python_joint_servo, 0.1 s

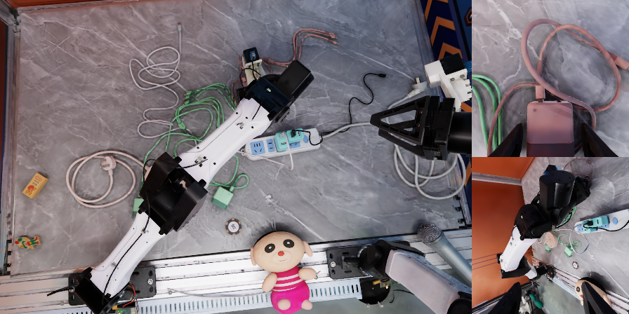R joints -20 79 85 -91 -55 1, 254 -246 302, 33 75 -57, -13 -56 -82, 60. L joints -48 154 138 -56 -29 -56, 445 -72 21, 55 12 -83, 22 -97 0, 59. Camera 139 5 768, 18 -2 -98, -9 -100 0
right.servo_j([-0.341, 1.379, 1.482, -1.586, -0.968, 0.024])
right.gripper.move(0.060)
left.servo_j([-0.845, 2.691, 2.417, -0.981, -0.499, -0.983])
left.gripper.move(0.059)

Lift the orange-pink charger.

left.servo_j([-0.846, 2.672, 2.395, -0.968, -0.499, -0.985])
left.gripper.move(0.060)
